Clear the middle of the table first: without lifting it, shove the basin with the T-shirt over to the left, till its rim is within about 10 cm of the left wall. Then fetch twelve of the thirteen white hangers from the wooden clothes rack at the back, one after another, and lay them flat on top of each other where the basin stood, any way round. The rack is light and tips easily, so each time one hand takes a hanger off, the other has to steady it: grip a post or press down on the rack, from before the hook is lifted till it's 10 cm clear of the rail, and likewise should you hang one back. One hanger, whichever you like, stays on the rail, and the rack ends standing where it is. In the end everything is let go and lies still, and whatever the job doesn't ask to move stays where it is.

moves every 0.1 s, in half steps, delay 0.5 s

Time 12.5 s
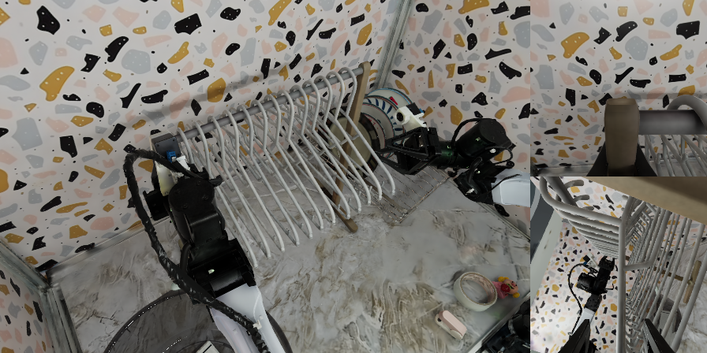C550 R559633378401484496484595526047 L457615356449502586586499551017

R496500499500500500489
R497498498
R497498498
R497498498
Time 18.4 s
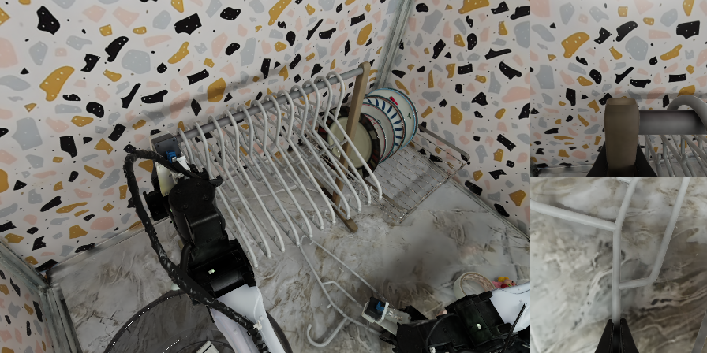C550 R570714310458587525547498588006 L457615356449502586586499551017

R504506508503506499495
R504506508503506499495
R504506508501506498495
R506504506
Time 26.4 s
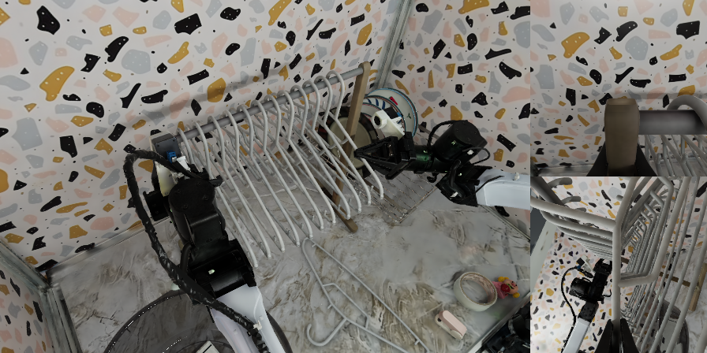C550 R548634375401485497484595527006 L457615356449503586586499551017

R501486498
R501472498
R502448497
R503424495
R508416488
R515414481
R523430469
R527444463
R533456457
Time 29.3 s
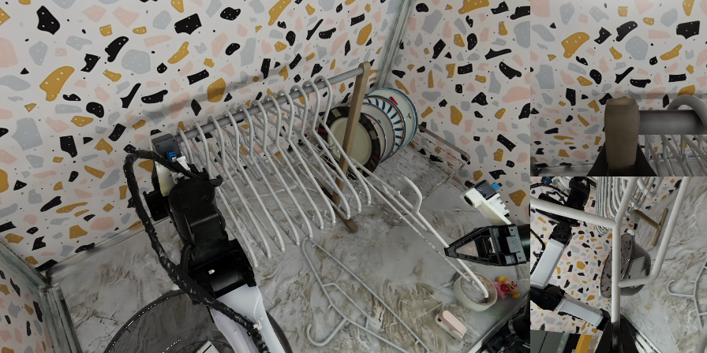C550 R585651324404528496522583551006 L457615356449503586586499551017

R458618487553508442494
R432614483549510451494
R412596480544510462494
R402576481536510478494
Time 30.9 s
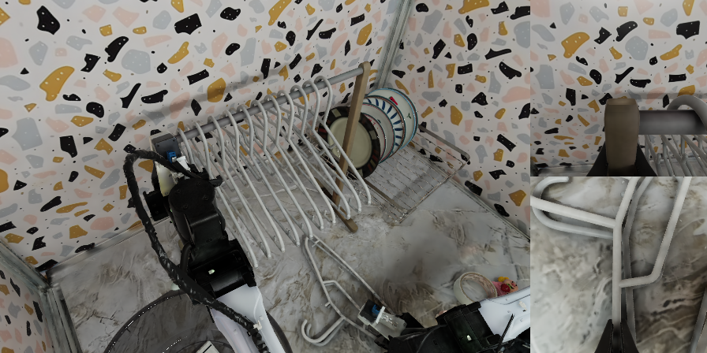C550 R568716308461587529557498582006 L457615356449503586586499551017

R507504507503506499494
R507502507503506499494
R507502504
R505502503
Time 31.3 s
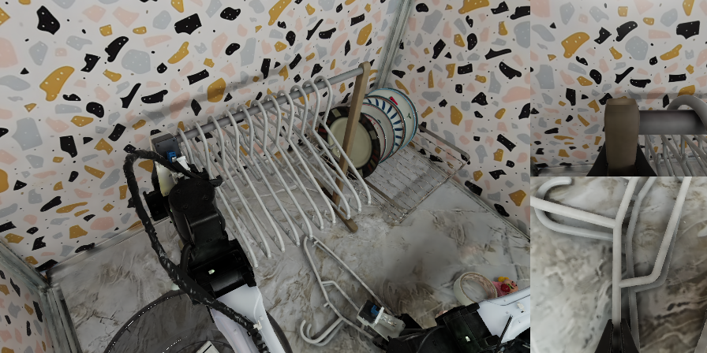C550 R567716308460587529557499582006 L457615356449503586586499551017

R503500502
hold
hold
hold
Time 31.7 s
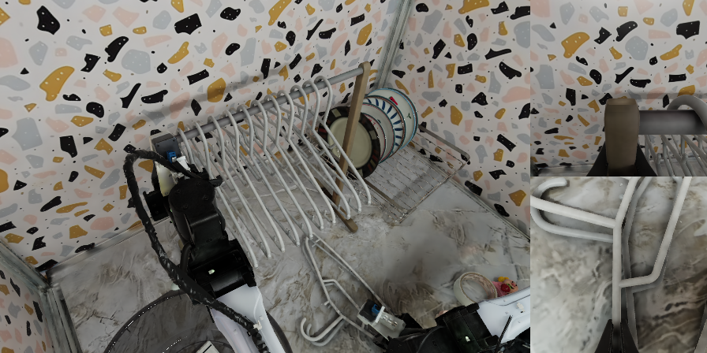C550 R568717309460587531559498581006 L457615356449503586586499551017

hold
hold
hold
hold
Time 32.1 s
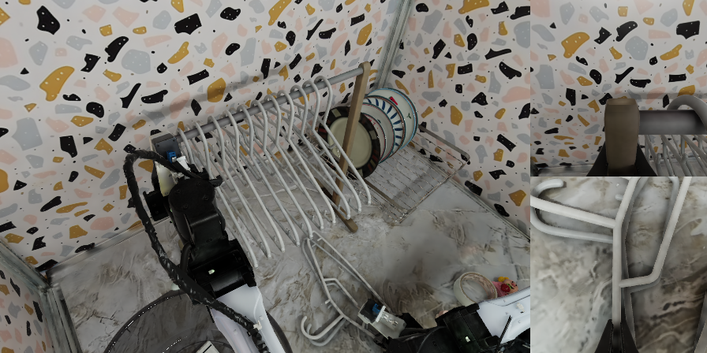C550 R568717309461586531559498580006 L457615356449503586586499551017

hold
R498500499500500500515
R498500499500500500515
R498500499500500500512
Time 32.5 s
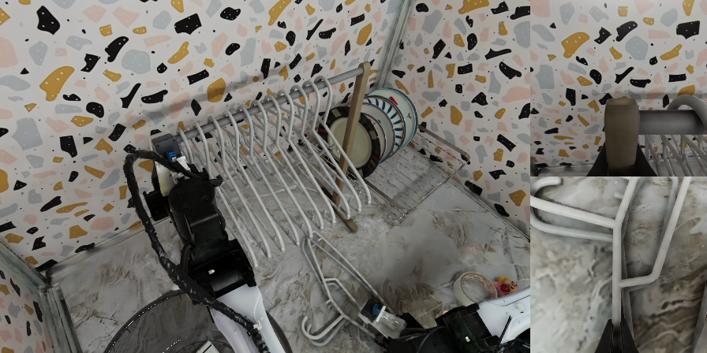C550 R568717309461587531559497580006 L457615356449503586586499551017

hold
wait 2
R498484499
R498468499
R502430516492500512500
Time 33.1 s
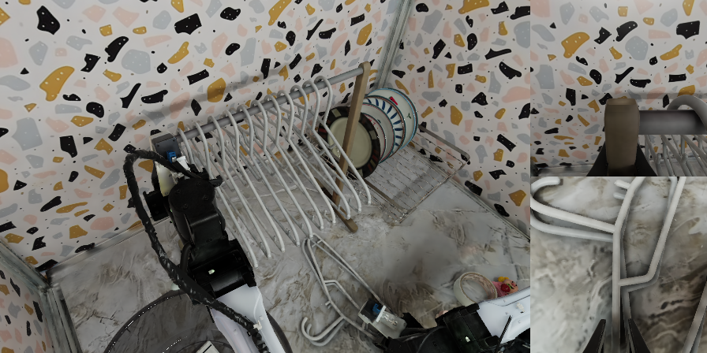C550 R568717309461587532559497580019 L457615356449503586586499551017

R505396532484500523500
R513372564472500542500
R523376588466500552500
R531394595461494555500
R521396584459488562500
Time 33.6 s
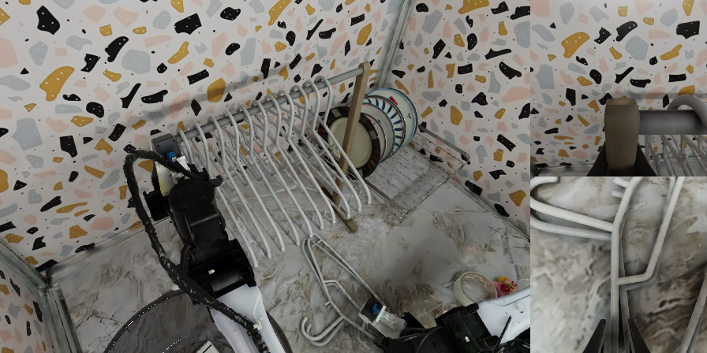C550 R569715309462587532559496580019 L457615356449503586586499551017

R506390574458482566500
R499380567460478572500
R488376562460476574500
R482370555462474578500
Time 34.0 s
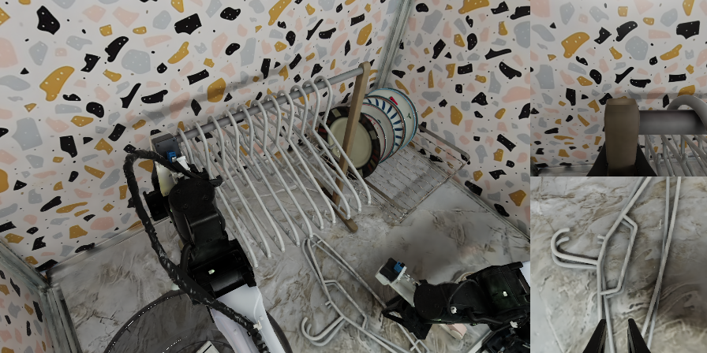C550 R573695325444579525564522574019 L457615356449503586586499551017

R466358552465472582509
R453344555468474584509
R438330560468478587512
R436320563470482588508
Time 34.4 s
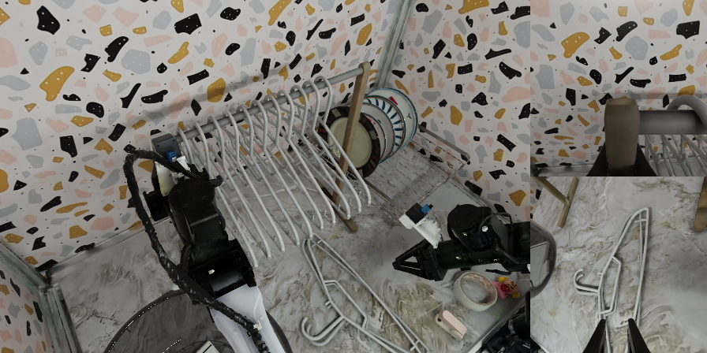C550 R576681343424563515558555561019 L457615356449503586586499551017

R434316567472484589512
R438312572475488589508
R437330552483490575507
R437346533492490562500
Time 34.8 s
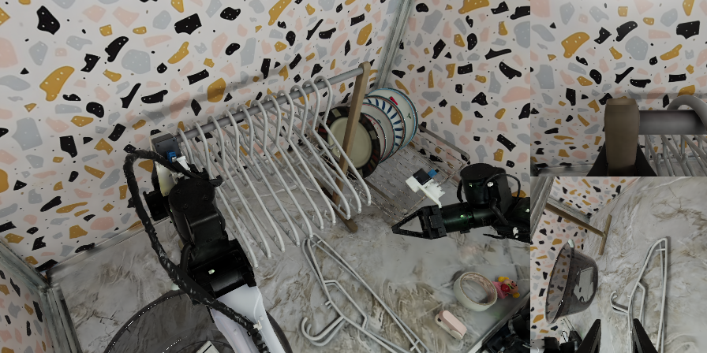C550 R571668357407537504535582545031 L457615356449503586586499551017

R455376506502492544500
R468408491508492532500
R489440488508496520500
R497460493510498514500
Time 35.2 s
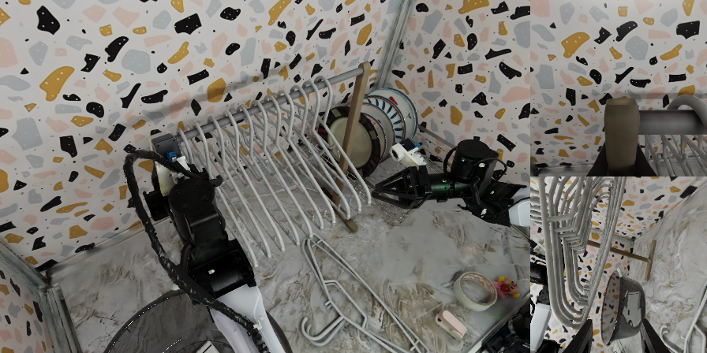C550 R558652371400504501504597525044 L457615356449503586586499551017

R503468495509498511500
R503470495511498509500
R503470492511498509500
R503470492512498508500
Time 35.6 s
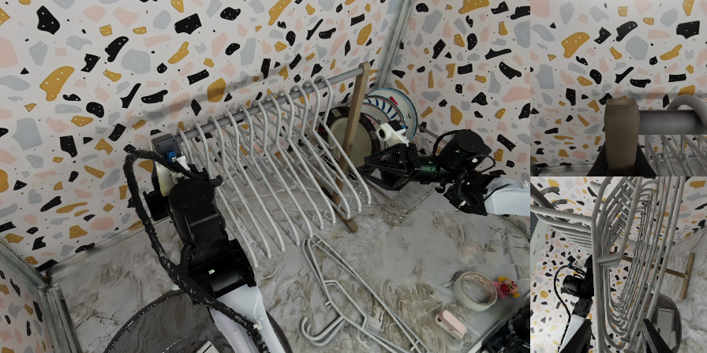C550 R551640372401489499489597522045 L457615356449503586586499551017

R502474494512498508500
R502480494508498506500
R502488494507498504500
R502496494
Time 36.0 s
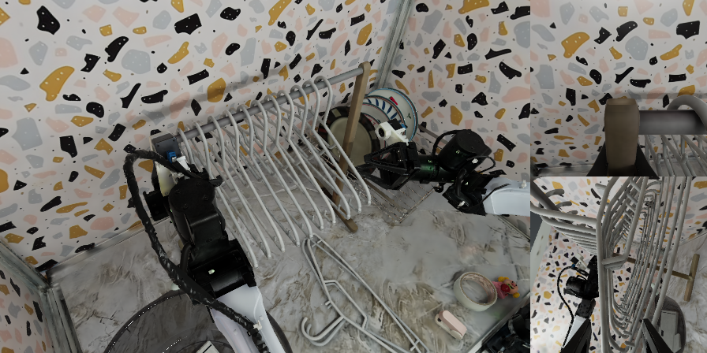C550 R551639372401488499488597522045 L457615356449503586586499551017

R501498496
R501502496
R501502496
hold
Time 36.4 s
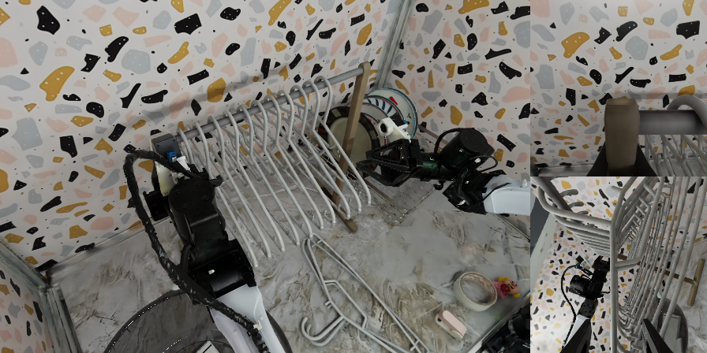C550 R551636372401485499485595526045 L457615356449503586586499551017

hold
hold
hold
R491500499
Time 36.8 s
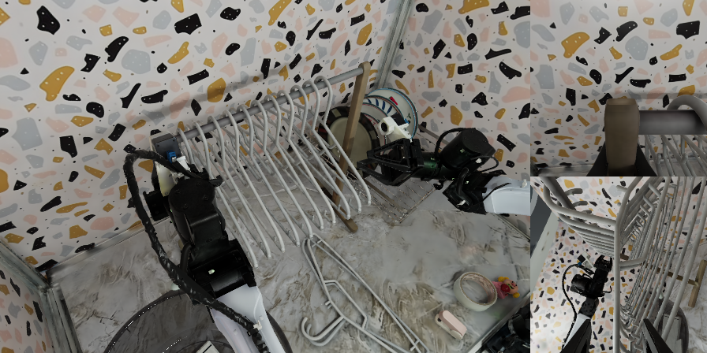C550 R551635372401484498484595527045 L457615356449503586586499551017

R481498499
R466494501498498499500
R454492508
R452502514495502497500
R456510516493504496500
R467514517492506494486
R476514518493508496486
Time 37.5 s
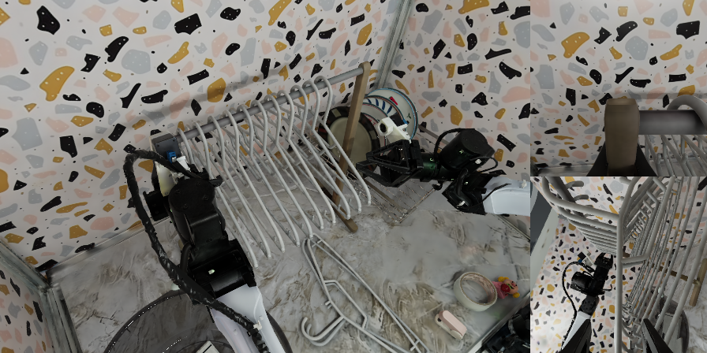C550 R549634370402483495482594528045 L457615356449503586586499551017

R486514517493508496472
R491514518495506497480
R492514519495506497489
R493512517495506497500
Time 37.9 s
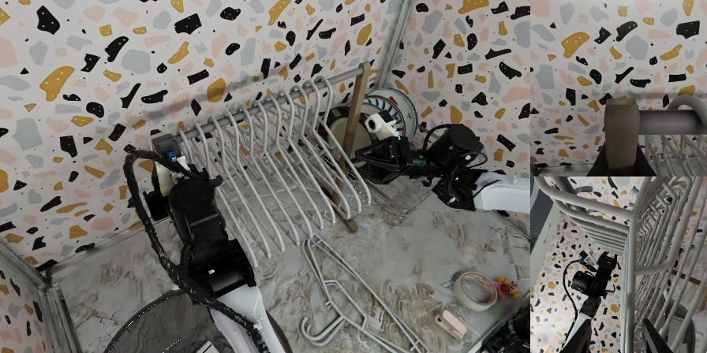C550 R543632369402483493481594528040 L457615356449503586586499551017

R493512517495506497500
R494510516495504497500
R496506509497504498488
R498504506498502499488
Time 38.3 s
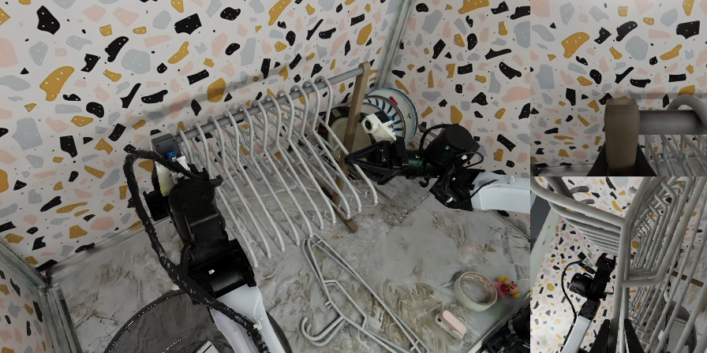C550 R542632369402483494482594528012 L457615356449503586586499551017

R501500503500502500494
R502500501500500500494
R502500501500500500494
hold
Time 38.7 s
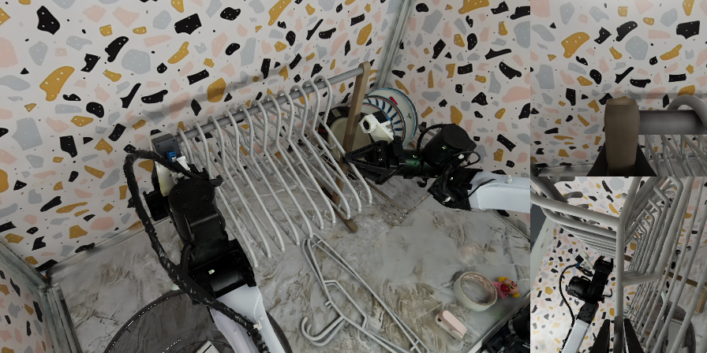C550 R541634371401485496484595526006 L457615356449503586586499551017

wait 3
R500486500
R500472500
R502448497
R504428493
R511422488
R518422481
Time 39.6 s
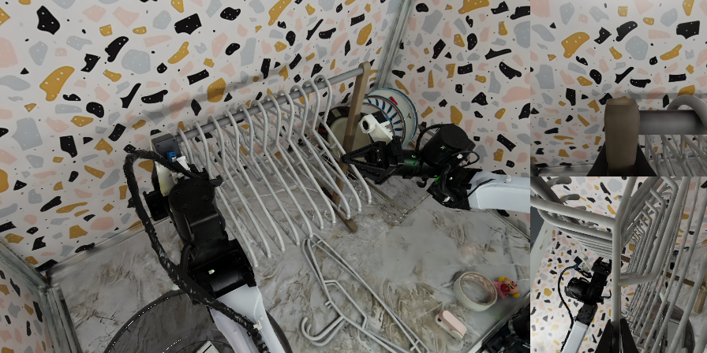C550 R541634371401485496484595526006 L457615356449503586586499551017

R526438472
R529452467
R534466460
R537478455
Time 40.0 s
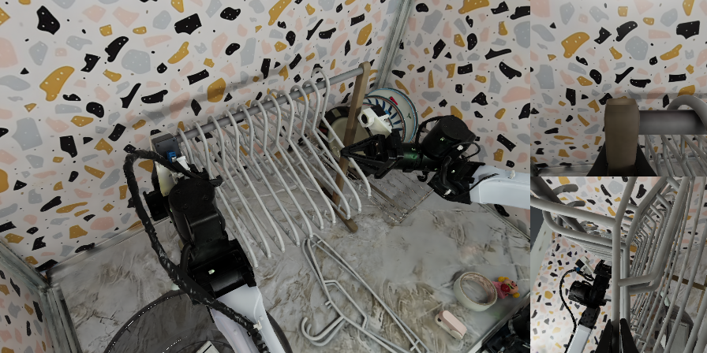C550 R540628372401486497486596525006 L457615356449503586586499551017

R545490443
R548494436
R558496423
R567496415
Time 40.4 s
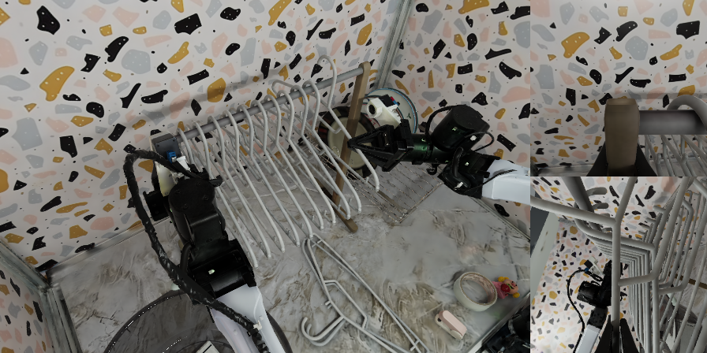C550 R543621370401486497485595526006 L457615356449503586586499551017

R579510399509500494494
R589524388514500486494
R594546380524500471494
R595570378530500458494
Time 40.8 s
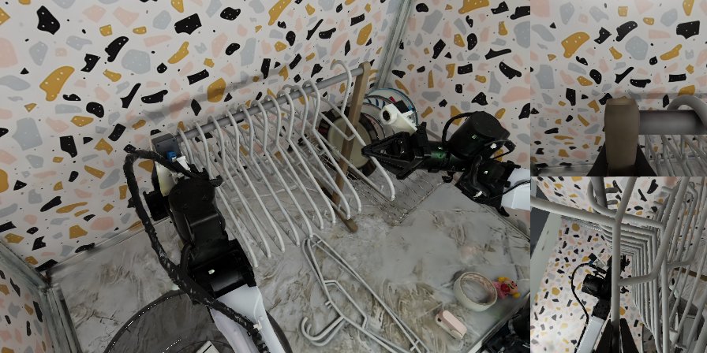C550 R549622362401486497486596525006 L457615356449503586586499551017

R586604389534500441494
R579636403537502426494
R563666431538504417494
R557672451542506415494
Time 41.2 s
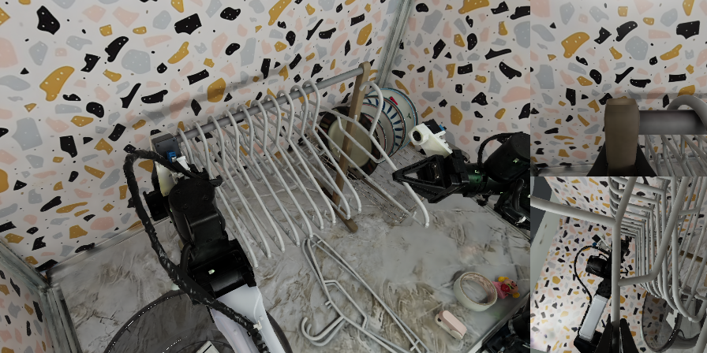C550 R563622345401490496489595530006 L457615356449503586586499551017

R551666474547506418494
R548656486550506421494
R539650492554504426494
R529648493555502428494
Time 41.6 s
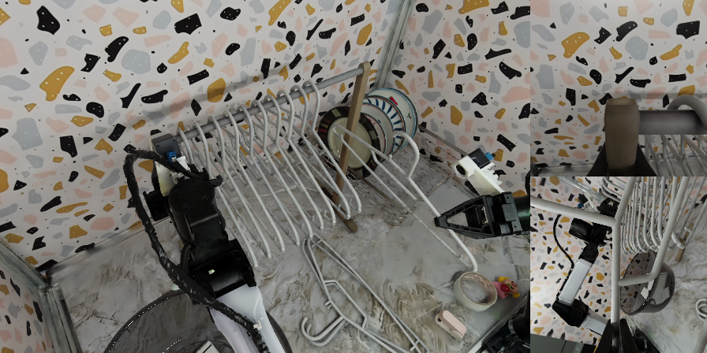C550 R576634326402517494512587547006 L457615356449503586586499551017

R507656490554500433494
R491666489553498435494
R467664485550494442494
R448650480547492452494
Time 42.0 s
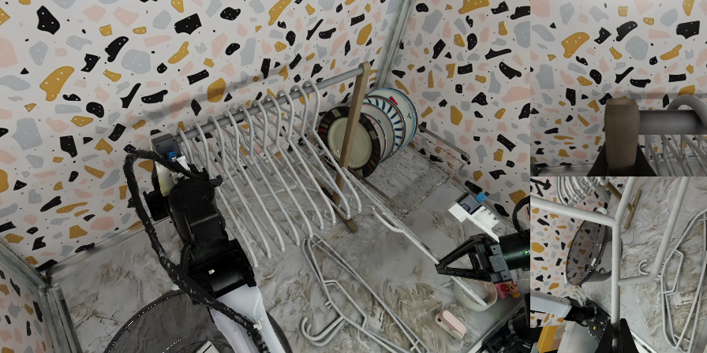C550 R582657319416554500542564564006 L457615356449503586586499551017

R437628480540490469494
R431612478533490479494
R441582487522494496494
R454560493514496504494
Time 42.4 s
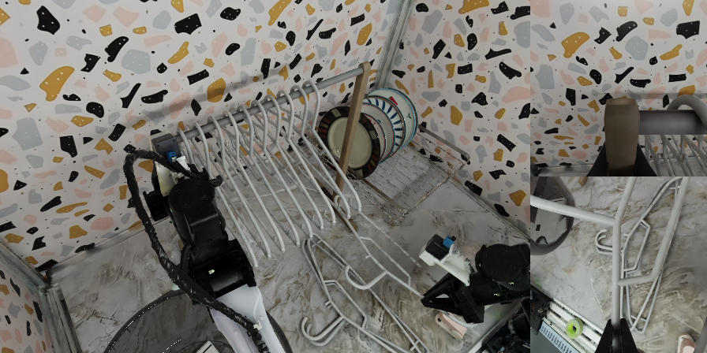C550 R581684314444582512555526580006 L457615356449503586586499551017

R469538499508500513494
R484534502505500511494
R498532503504500505494
R501526503
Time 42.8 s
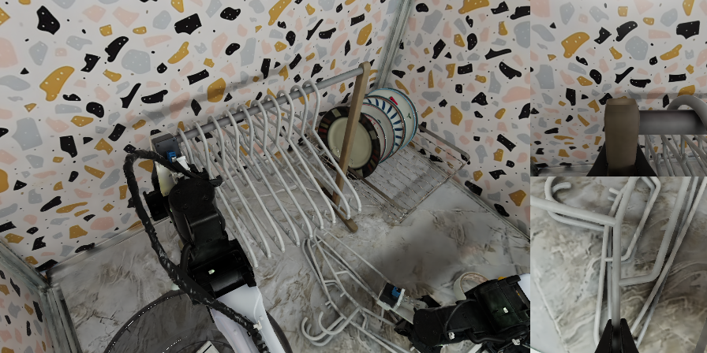C550 R574708310463590524551498586006 L457615356449503586586499551017

R502516504
R505512503
R509510504
R511510505
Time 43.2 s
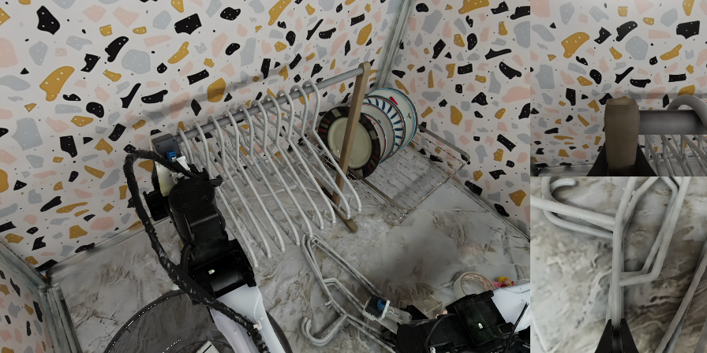C550 R570713310459588525550499586006 L457615356449503586586499551017

R511512505
R511512505
R509510504
R506506502
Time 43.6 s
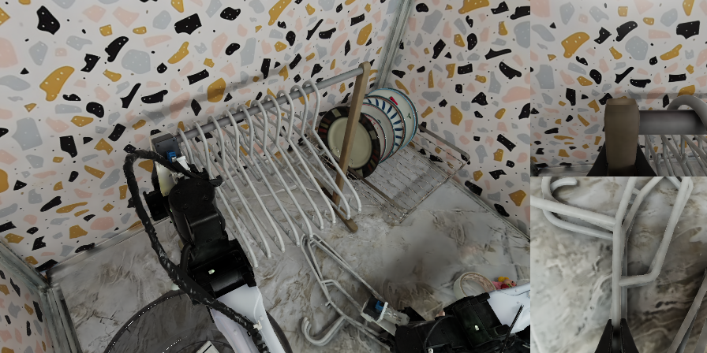C550 R569714309457587525550500586006 L457615356449503586586499551017

hold
hold
hold
hold
